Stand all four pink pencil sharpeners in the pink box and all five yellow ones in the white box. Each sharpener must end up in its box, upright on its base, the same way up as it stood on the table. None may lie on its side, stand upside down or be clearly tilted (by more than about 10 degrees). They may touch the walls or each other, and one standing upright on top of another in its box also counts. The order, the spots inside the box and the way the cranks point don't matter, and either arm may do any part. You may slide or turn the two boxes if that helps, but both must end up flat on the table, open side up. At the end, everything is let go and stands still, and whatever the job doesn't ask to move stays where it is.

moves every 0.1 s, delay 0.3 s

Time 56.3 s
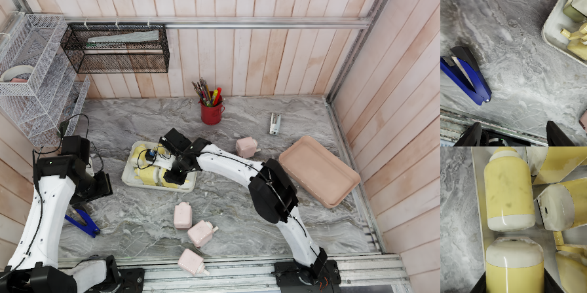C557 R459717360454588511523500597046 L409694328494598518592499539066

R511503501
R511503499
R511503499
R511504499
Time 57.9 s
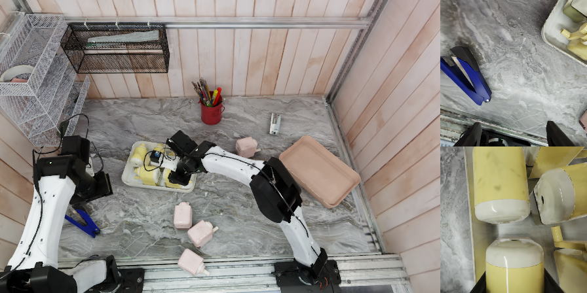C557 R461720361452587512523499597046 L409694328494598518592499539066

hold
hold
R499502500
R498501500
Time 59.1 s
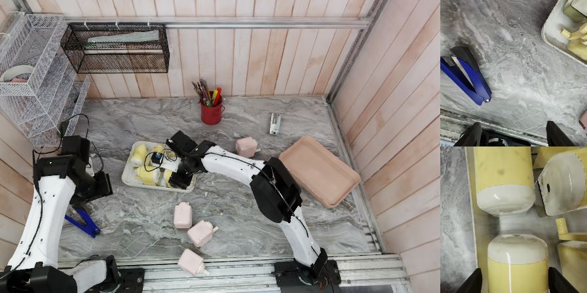C557 R463721360455589510523501597066 L409694328494598518592499539066

R498476502
R506456496501501502507
R513435491501501502507
R520425475501503501500
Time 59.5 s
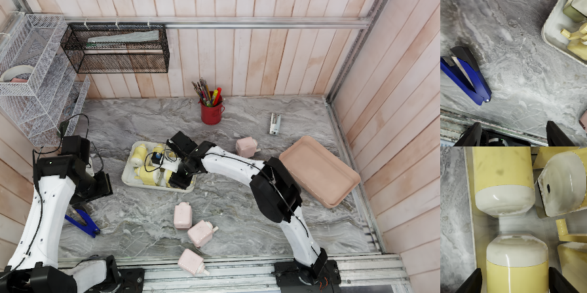C557 R463721360455589510523500597066 L409694328494598518592499539066

R524420461502505501500
R524435441502508500500
R522459422499510496500
R519481413496512493500
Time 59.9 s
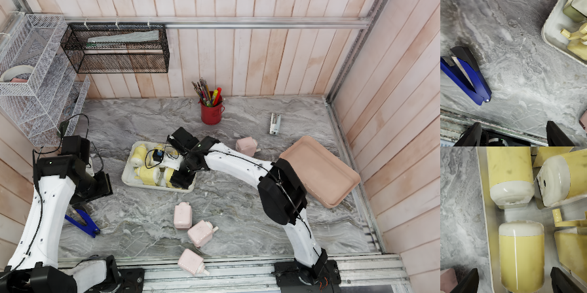C557 R467711357457590510524501597072 L409694328494598518592499539066

R518490416496515492500
R521493422497517493500
R523491425497519494500
R525491427498519496500
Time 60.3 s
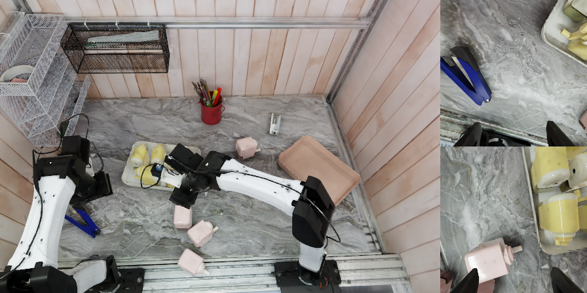C557 R472699332460591511529501596072 L409694328494598518592499539066

R525493428498518497500
R526501438499515498500
R524507448500513500500
R519511470501511501500
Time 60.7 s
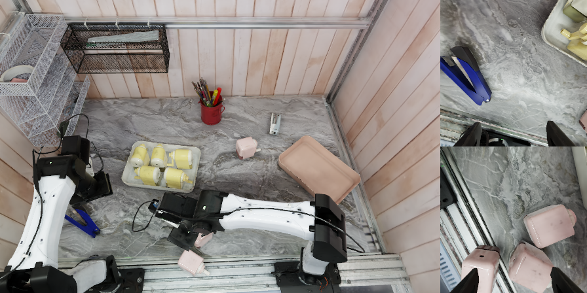C557 R477700304469595511539502592072 L409694328494598518592499539066

R511510485502509503500
R502500498502507505500
R498492502503505506500
R497487503502503506500
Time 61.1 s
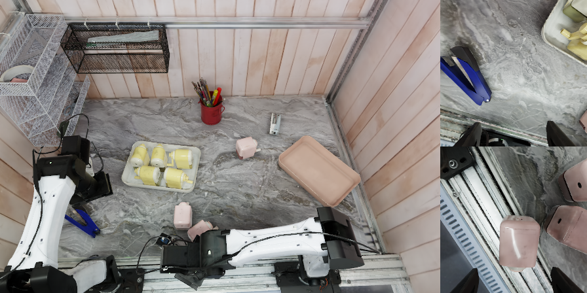C557 R484706285476596511545500590072 L409694328494598518592499539066

R498487502502502505500
R499487502502501505500
R500487502502501504500
R500489502502500504500
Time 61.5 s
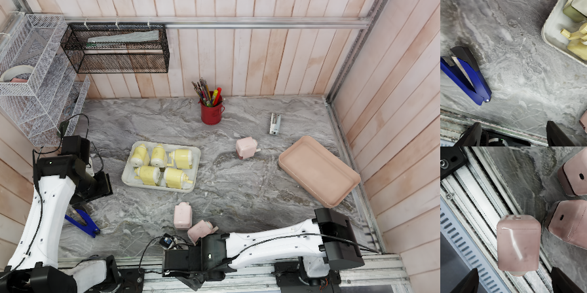C557 R485708285476596513549501587072 L409694328494598518592499539066

R501493501
R501497501
hold
hold
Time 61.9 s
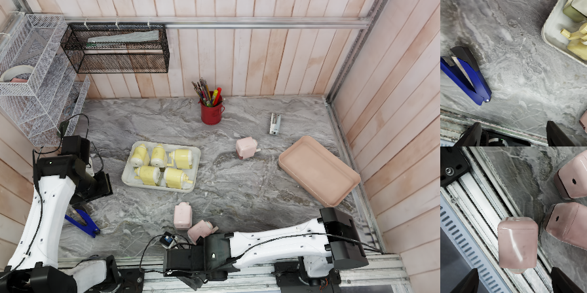C557 R484706286473595514550501587072 L409694328494598518592499539066

R501502499
hold
hold
hold
hold
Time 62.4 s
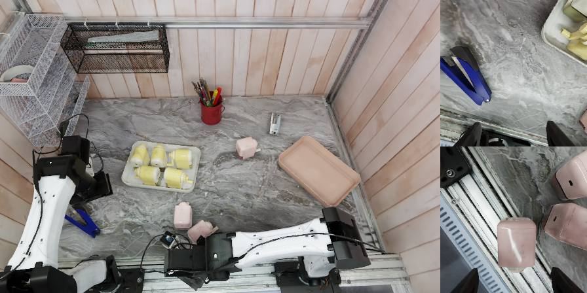C557 R484705286472595515550501587072 L409694328494598518592499539066

R498508501
R497516502
R494526504
R490532505
R488535505500498500500
R488536505
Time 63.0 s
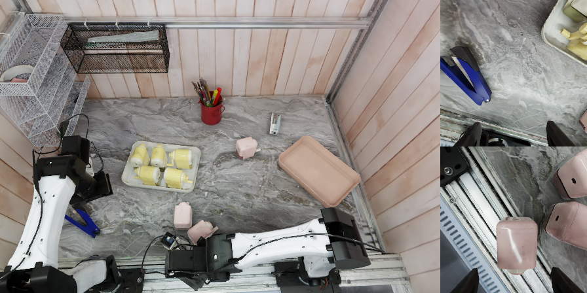C557 R485707286472595515550501587072 L409694328494598518592499539066

R490529504
R490523502
R491514502
R493509502
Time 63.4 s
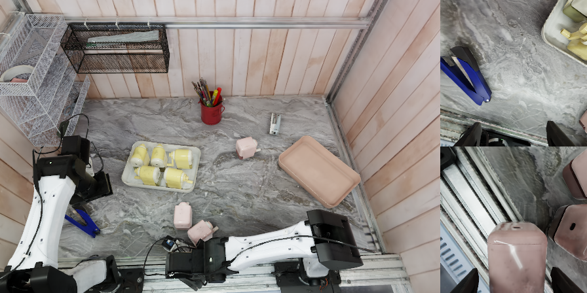C557 R484717287473595515549500587072 L409694328494598518592499539066

R496507501
R498507501
R499507501
R500507501
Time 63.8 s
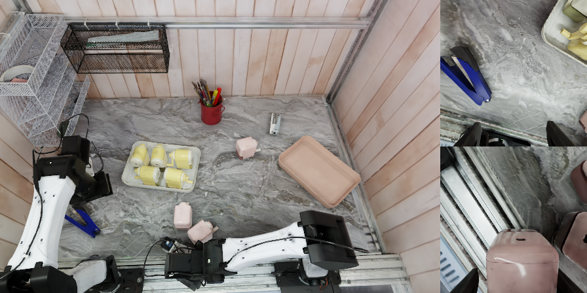C557 R482720287470594515549501587072 L409694328494598518592499539066

R500504500
hold
hold
hold
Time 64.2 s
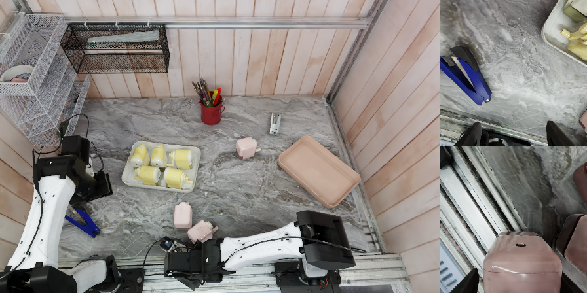C557 R481722287471595515549501587072 L409694328494598518592499539066

hold
R500499500500500500460
R500499500500500500460
R500499500500500500460
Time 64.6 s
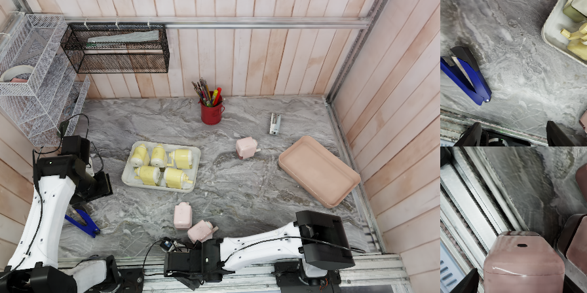C557 R481722287472595514548501588072 L409694328494598518592499539066

R500498500500500500460
R500498500500500500460
hold
R499489500500502500490
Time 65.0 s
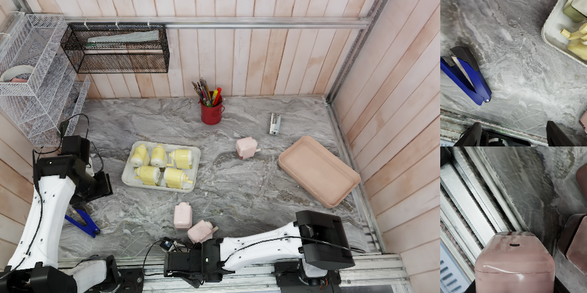C557 R481722287472595514548501588054 L409694328494598518592499539066

R498479501500504500490
R498457502500509500490
R497437503500513501490
R506427509501518502490
R519426516501521500490
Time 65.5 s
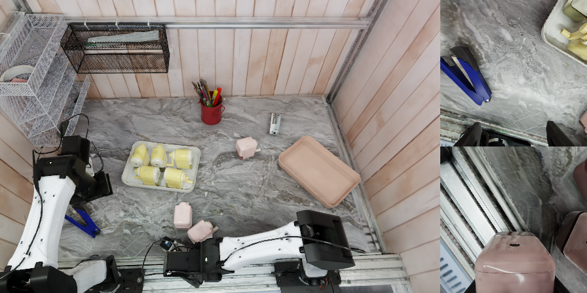C557 R482720287474595514549501587054 L409694328494598518592499539066

R542441527501524498490
R556451536501526498490
R567467547502529498490
R569476550502530499490
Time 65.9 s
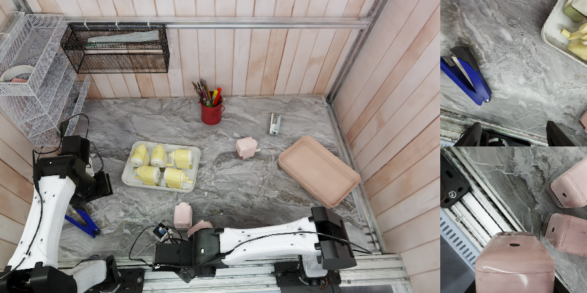C557 R480701289473595517560503580054 L409694328494598518592499539066

R569488548502530498490
R567495547502530498490
R564498545502530499490
R562498545503530500490
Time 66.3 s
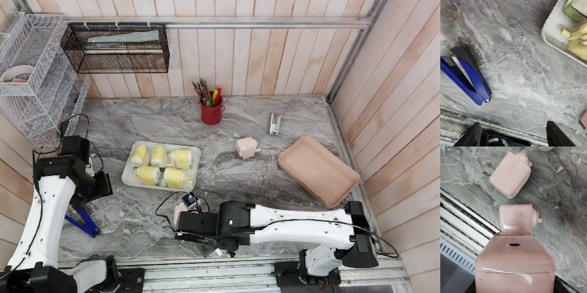C557 R495691301478595522578503563054 L409694328494598518592499539066

R561497544503530500490
R559497544503529500490
R559499543503529500490
R559500543503528499490
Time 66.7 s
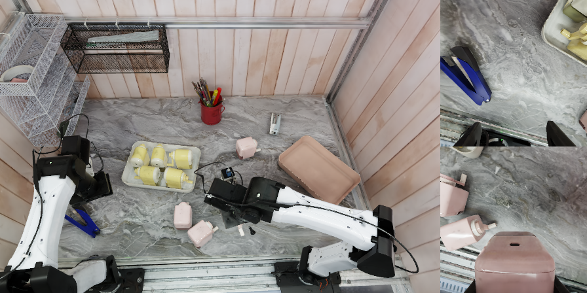C557 R517691319490596527595501531054 L409694328494598518592499539066

R557499542503527499490
R555497543504526500490
R553497544504525500490
R551498546503524499490
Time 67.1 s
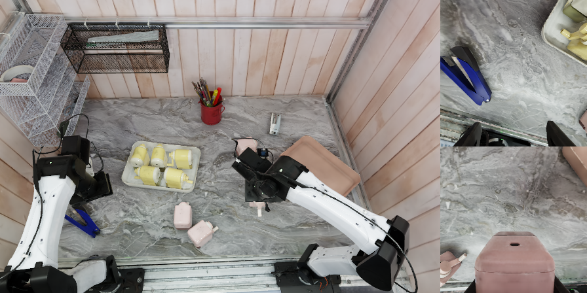C557 R536691334501596529600500496054 L409694328494598518592499539066

R550496549503523500490
R549492552505523500490
R551491553506523501490
R552492552506522500490
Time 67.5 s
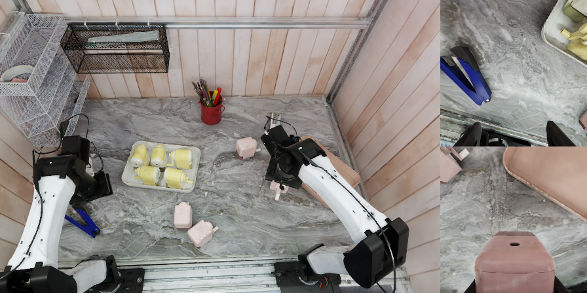C557 R555693347512596526593498465054 L409694328494598518592499539066

R554494552505521500490
R556495552505520500490
R556499550505518499490
R557503547504517499490
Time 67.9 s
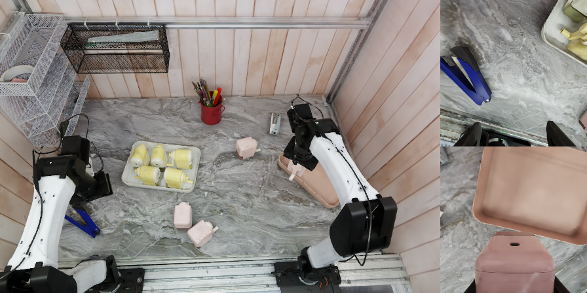C557 R571693361518596523582498442054 L409694328494598518592499539066

R548512535504513499490
R539520526504509499490
R523521514503504499490
R513520510503501499490
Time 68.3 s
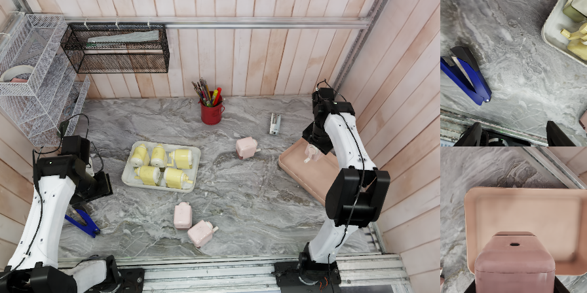C557 R589696376523596519567499425054 L409694328494598518592499539066

R505513506
R502507505
R502501505
R502500504
